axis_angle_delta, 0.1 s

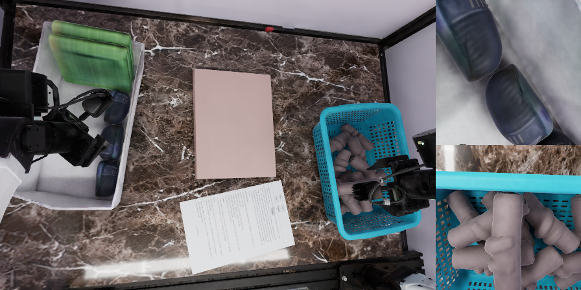R 268 -303 177, -4 -1 -100, 99 13 -4, 76. L 386 346 92, 16 -35 -92, -62 -76 18, 60. Camera 289 202 702, 13 -22 -97, -2 -98 22

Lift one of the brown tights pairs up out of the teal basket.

right position: -0.4 0.2 -2.4; rotation: -0.45 0.78 -0.43 4.5; gripper: 7.6
left position: 0.6 1.4 2.5; rotation: 0.33 -0.22 -0.92 16.3; gripper: 6.1
